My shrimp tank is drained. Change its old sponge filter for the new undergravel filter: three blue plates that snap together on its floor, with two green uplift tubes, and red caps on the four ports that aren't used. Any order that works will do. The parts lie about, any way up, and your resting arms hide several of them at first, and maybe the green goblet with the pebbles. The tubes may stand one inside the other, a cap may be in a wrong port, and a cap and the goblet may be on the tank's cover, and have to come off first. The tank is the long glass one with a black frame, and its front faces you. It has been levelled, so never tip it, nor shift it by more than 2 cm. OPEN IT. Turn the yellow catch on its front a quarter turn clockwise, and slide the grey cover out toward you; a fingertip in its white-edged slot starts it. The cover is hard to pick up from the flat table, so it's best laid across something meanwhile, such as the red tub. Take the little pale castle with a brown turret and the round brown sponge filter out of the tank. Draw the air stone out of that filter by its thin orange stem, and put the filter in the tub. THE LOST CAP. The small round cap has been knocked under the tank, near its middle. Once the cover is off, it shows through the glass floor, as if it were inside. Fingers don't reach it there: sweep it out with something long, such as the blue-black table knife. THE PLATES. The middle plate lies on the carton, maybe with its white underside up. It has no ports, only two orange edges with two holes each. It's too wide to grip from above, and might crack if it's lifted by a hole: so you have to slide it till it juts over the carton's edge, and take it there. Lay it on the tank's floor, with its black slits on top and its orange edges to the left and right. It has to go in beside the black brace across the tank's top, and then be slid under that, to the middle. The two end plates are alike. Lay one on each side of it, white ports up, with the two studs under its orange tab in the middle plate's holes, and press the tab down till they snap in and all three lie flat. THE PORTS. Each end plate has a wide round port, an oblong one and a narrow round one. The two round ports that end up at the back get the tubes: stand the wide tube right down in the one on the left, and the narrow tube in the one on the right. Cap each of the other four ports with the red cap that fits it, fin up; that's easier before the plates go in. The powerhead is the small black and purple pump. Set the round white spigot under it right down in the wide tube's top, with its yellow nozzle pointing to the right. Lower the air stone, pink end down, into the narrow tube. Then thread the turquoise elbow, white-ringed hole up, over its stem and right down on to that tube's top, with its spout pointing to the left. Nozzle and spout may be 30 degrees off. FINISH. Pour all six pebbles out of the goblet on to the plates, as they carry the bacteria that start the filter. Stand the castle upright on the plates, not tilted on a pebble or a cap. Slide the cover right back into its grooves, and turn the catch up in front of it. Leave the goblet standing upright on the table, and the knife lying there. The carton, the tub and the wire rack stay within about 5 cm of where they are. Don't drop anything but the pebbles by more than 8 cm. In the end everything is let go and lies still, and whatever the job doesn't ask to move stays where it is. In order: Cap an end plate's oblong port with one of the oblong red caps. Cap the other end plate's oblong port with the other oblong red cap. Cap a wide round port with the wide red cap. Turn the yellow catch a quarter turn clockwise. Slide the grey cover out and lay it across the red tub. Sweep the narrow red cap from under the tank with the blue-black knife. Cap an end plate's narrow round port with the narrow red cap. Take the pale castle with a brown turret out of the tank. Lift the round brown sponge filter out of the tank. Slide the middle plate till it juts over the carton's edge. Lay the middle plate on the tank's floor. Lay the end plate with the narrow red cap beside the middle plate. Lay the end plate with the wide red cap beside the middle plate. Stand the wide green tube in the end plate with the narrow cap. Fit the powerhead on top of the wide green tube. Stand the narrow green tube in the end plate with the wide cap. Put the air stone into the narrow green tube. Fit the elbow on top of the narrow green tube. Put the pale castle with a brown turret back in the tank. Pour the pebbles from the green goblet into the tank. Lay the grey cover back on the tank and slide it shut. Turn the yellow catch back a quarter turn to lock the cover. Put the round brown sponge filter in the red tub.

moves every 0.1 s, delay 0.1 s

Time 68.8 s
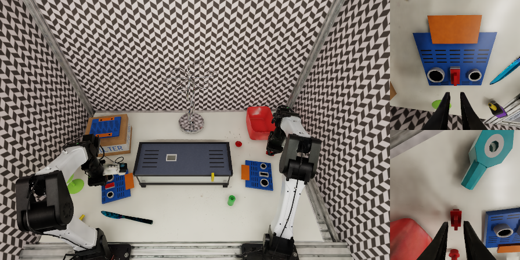C550 R593718393500600503467503406028 L401708349495600500530501405016

hold
hold
R499499500500500500494
R499499500500500500494
R499499500500500500488
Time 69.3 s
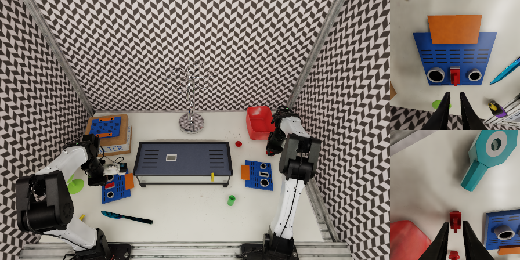C550 R593718393500600503467503406024 L401708349495600500530501405016

R500499500500500500488
R500499500500500500489
R500499500500500500492
R500499500500500500494
R500499500500500500495
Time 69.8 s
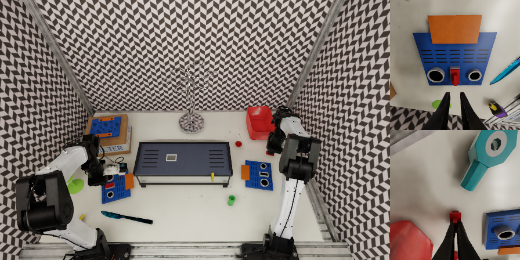C550 R593718393500600503467503406005 L401708349495600500530501405016

R500499500500500500495
hold
R500499500500500500504
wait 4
R500485498499498500500
R499471497499496500500
R498467495500484500500
R497468496502473499500
R496475491502460499500
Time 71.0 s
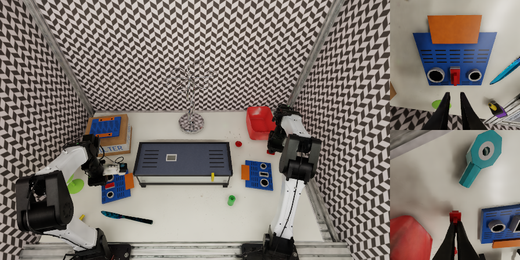C550 R593715392500600501473501404005 L401708349495600500530501405016

R495476489503452498500
R494480486503447498500
R494482487503444498500
R494483491504443498500
R494484493505442498500
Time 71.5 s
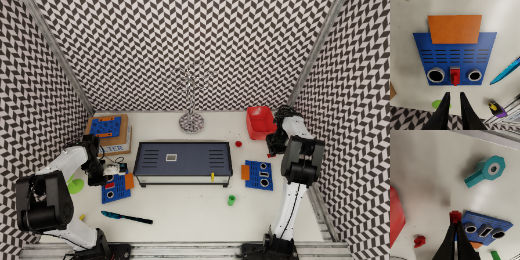C550 R591712385499600498526499403005 L401708349495600500530501405016

R493484493505442499500
R492484493505441499500
R491484493506441499500
R491484493506441499500
R491484493506441499500
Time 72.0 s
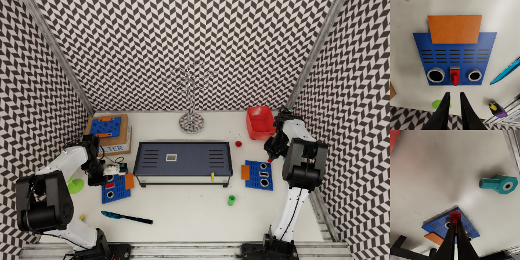C550 R590711380498600497580499440005 L401708349495600500530501405016

R492484494506441498500
R491486493506441498500
R491486493505441499500
R492486493505442499500
R493486493505442499500
